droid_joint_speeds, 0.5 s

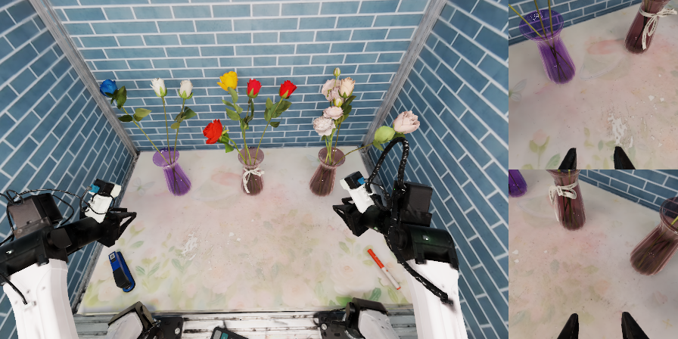R joints -12 52 61 -54 -33 -31, 258 -266 283, 69 41 -60, 54 -84 4, 32. L joints 31 56 69 -68 42 43, 241 321 300, 71 -35 -62, -44 -90 0, 29. Camera -60 -25 846, 63 0 -78, -2 -100 -2

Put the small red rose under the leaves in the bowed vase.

[-0.09, -0.01, 0.03, -0.11, -0.03, -0.10, 0.65, 0.00, 0.00, 0.00, 0.00, 0.00, 0.00, 0.69]
